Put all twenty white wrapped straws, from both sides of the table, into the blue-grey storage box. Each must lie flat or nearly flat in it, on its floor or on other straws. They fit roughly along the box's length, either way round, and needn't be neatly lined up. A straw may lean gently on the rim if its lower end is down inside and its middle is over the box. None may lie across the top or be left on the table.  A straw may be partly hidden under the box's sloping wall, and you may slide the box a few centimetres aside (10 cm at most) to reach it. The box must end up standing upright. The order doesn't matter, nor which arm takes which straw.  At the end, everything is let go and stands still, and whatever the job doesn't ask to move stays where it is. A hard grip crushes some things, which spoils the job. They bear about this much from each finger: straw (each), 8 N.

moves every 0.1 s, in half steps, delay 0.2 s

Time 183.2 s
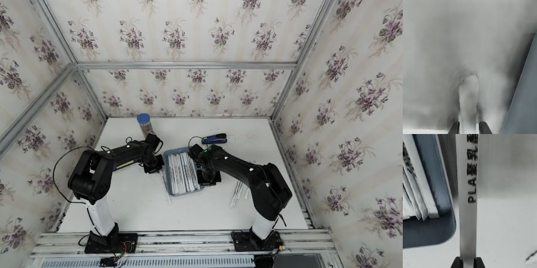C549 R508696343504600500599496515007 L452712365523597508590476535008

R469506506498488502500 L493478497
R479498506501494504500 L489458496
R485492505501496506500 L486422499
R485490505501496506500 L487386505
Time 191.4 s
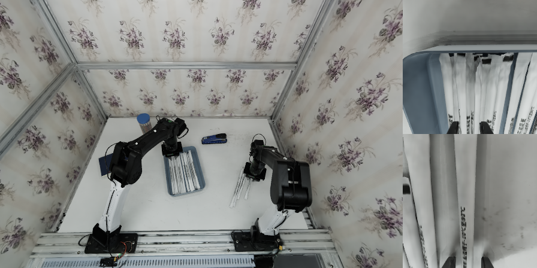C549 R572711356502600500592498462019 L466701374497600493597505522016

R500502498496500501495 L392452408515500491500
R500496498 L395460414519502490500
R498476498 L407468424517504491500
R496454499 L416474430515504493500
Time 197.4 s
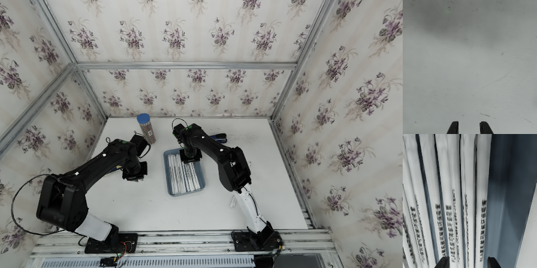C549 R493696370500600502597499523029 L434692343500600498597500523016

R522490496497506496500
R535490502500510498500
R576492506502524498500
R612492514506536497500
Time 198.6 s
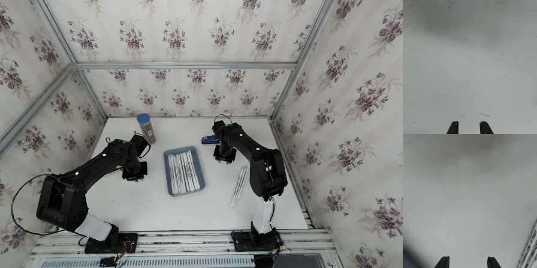C549 R542693371505600503593496463029 L434692343500600498597500523016

R647506526511558492500
R630514519509546492500
R584528513505528493500
R549540509503516495500
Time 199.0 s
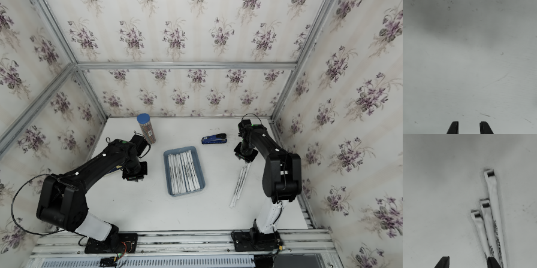C549 R568694374509599506573498432029 L434692343500600498597500523016

R520532509503506495500
R512520510503504495500
R512512508
R511510506
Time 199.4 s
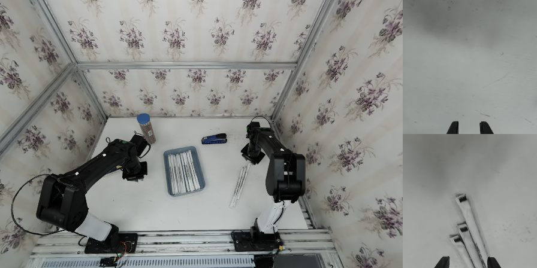C549 R571697373509599507571498430029 L434692343500600498597500523016

R513510502
R511508502
R510508500
R506508499
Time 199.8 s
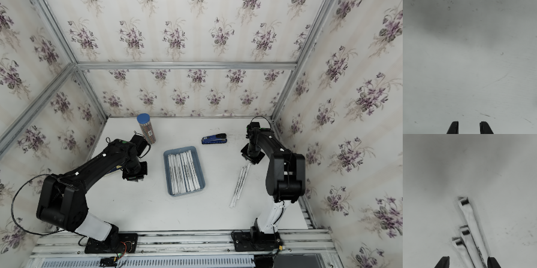C549 R571697374510599509571499430029 L434692343500600498597500523016

R504508499
R504508499
R502508498
R502508500
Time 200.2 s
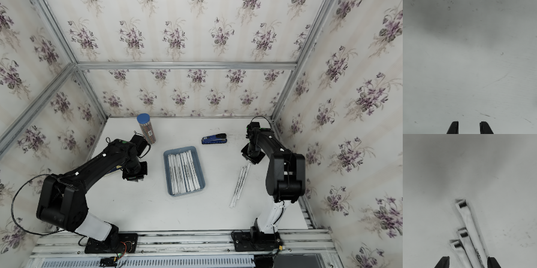C549 R572698374512599508571498429029 L434692343500600498597500523016

R500504500
R500502500
hold
hold
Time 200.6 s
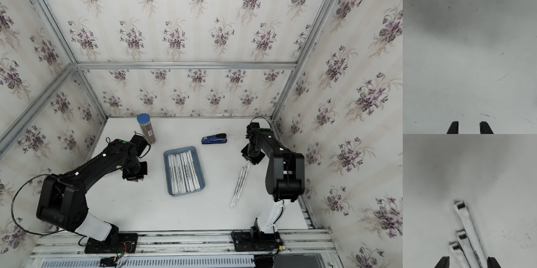C549 R572698374512599507570497429029 L434692343500600498597500523016

hold
R500520502
R498542502
R498560502
R499568504
R499552508
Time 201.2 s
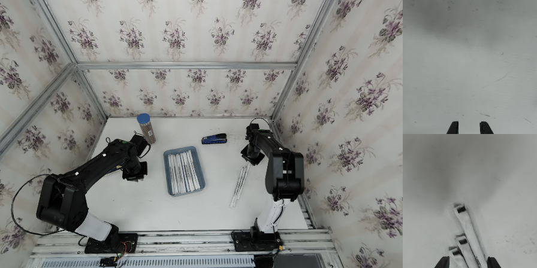C549 R572705373512599506570496429029 L434692343500600498597500523016

R500538512
R500522512
R500516510
R499512504
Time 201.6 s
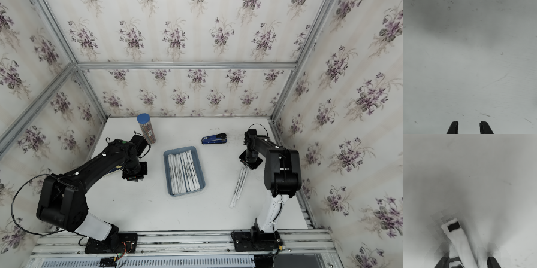C549 R572711374512599506570496429029 L434692343500600498597500523016

R499512504
R499512504
R499512504
R499512504
R499512504
R499510504502498502478
R499510504502498502478
R500504500500498500490
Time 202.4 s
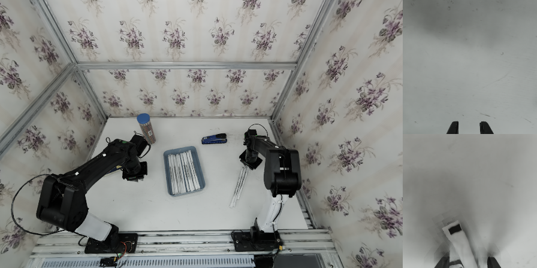C549 R572711375511599508570497429018 L434692343500600498597500523016

R501498492
R498478490
R497458492
R465424498496490501500
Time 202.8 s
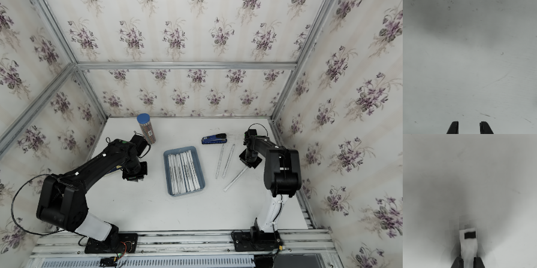C549 R572711376511599509570499429007 L434692343500600498597500523016

R434392508498482502500
R390390520503468506500
R359404516503456508500
R343434509502448510500
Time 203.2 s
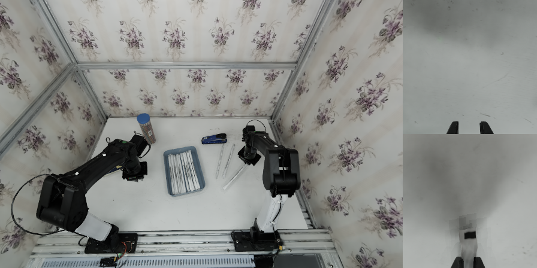C549 R562700379510599510577498437007 L434692343500600498597500523016

R341454507498444513500
R341476511496438513500
R342488513496434511500
R341488511496432513500
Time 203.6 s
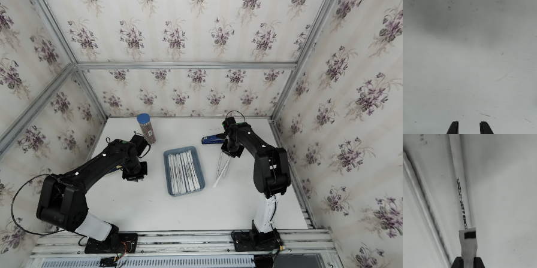C549 R540695382504599513590502457007 L434692343500600498597500523016

R338484514498430513500
R336482514499432514500
R335486512498434513500
R347492506498440511500
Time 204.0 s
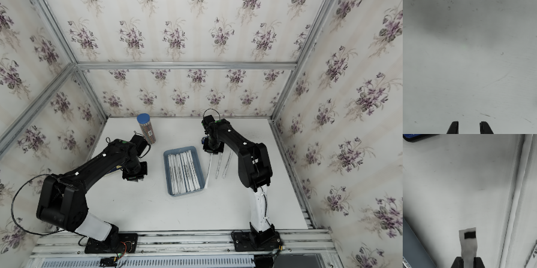C549 R514696387496599514599506489007 L434692343500600498597500523016

R360496501496448509500
R401500492495462507500
R436504485493474505500
R471498477492484503500
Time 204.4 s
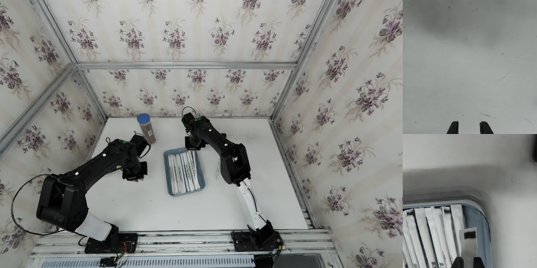C549 R490697392488598514598510515007 L434692343500600498597500523016

R485488484494490503500
R488484488497492505500
R486482490497492505500
R486486490497492505500
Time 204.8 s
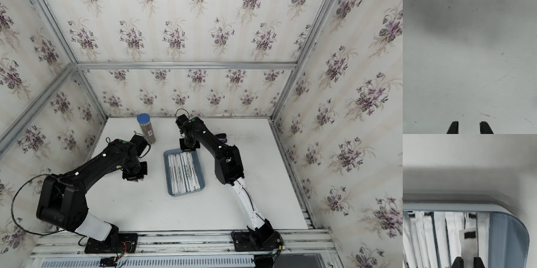C549 R488699390488599511598509519007 L434692343500600498597500523016

R486486490499494504500
R490488490499494504500
R495490493
R497490496
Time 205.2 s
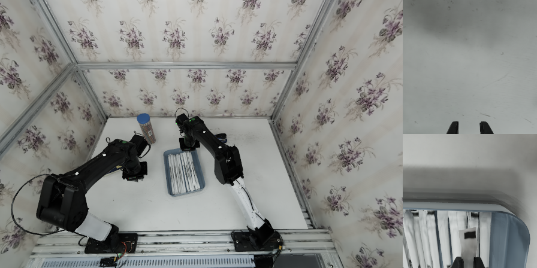C549 R487698390487599510597510521007 L434692343500600498597500523016

R500492498
R500490500
R500492500
R500492500
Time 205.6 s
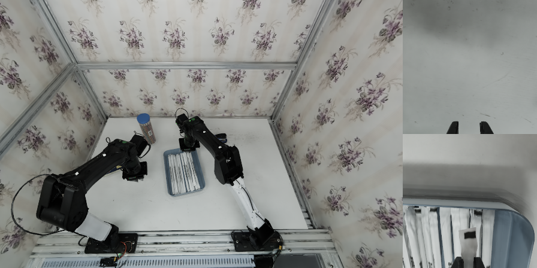C549 R487698389487599509597511522007 L434692343500600498597500523016

R500492500
R500488500
R500488500
R500488502
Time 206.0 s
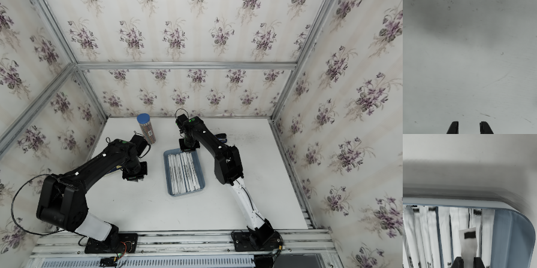C549 R487699389487599508597511522007 L434692343500600498597500523016

R498488502
R498492502
R498496502
hold
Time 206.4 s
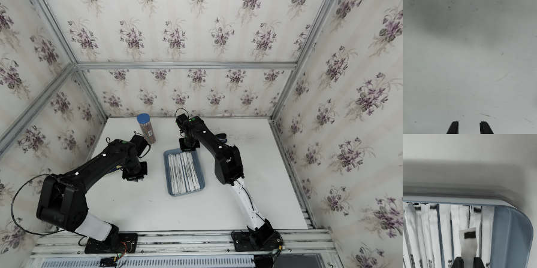C549 R487698389487599509597511522007 L434692343500600498597500523016

R498496502
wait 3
R498510500
R500524500
R500542500
R500554500
R497550505
R495540505
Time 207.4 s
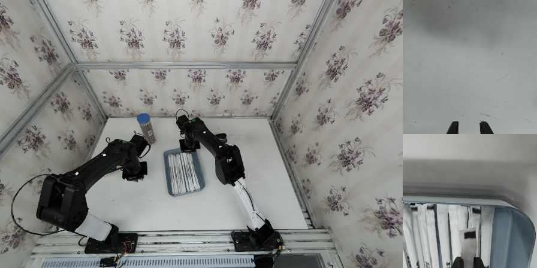C549 R488703388487599508597511522007 L434692343500600498597500523016

R495522507502502502513
R497518505500502502513
R498498502500502500507
R500484500
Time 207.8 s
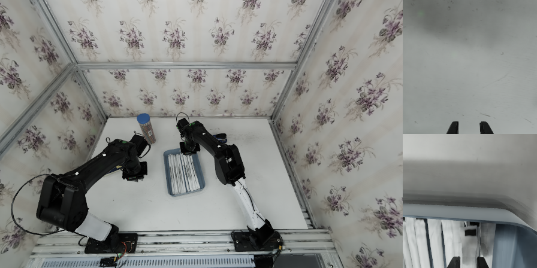C549 R487705389486599510597511522019 L434692343500600498597500523016

R508448490498504498500
R516420479498506498500
R545430457493514495500
R571442442491522494500
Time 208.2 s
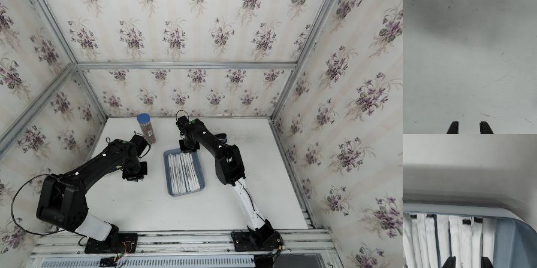C549 R487698390485598511597512522019 L434692343500600498597500523016

R614470455486534490500
R642496478483546487500
R668518508483556485500
R678530516481560483500
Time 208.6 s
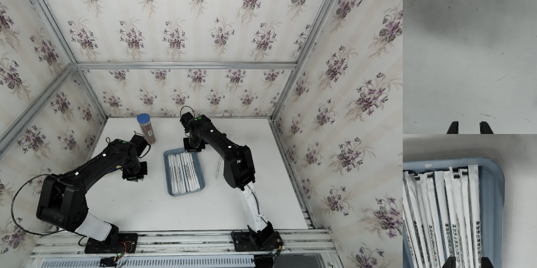C549 R503687382488599508599511506019 L434692343500600498597500523016

R673534513482558481500
R668532506482556481500
R653542500485546483500
R642552498485538484500
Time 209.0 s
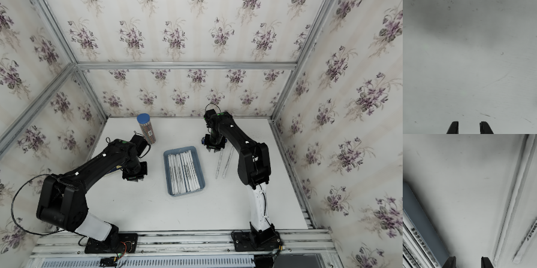C549 R530690385496600503597505476019 L434692343500600498597500523016

R599558496490524488500
R560558497494514491500
R528542499497506492500
R510526498499502494500
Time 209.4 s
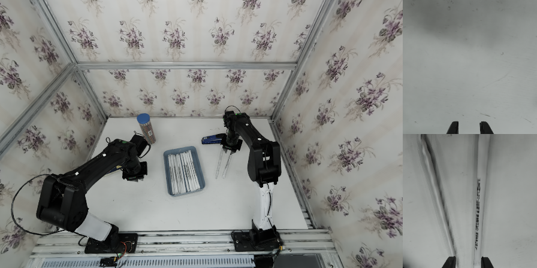C549 R546696385499600498592500462019 L434692343500600498597500523016

R508516501
R509516496497502494500
R509516494497502494500
R509516494497502494500
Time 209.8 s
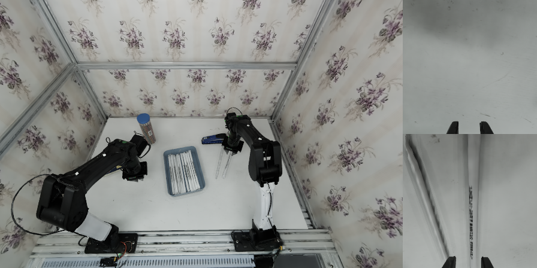C549 R546697386499600500592501462019 L434692343500600498597500523016

R509516492497502494500
R507512495
R504508497
R502504500
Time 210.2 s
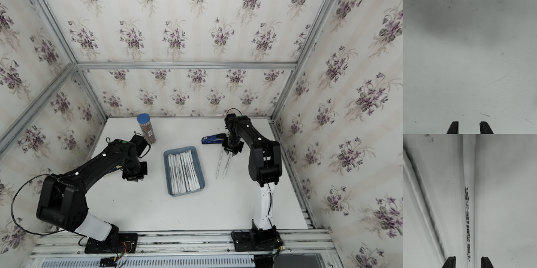C549 R547699385501600499592498461019 L434692343500600498597500523016

hold
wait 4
R500524498498498500500
R500544498498496500500
R500562498
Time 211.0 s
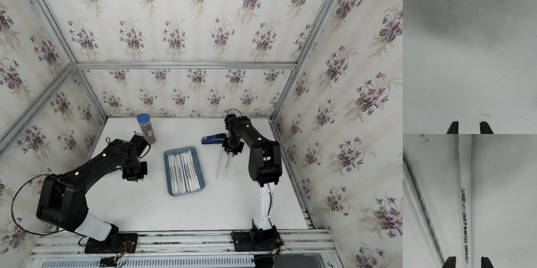C549 R547700385502600498592498461019 L434692343500600498597500523016

R499568504500494500500
R498562511
R498556511
R498544509
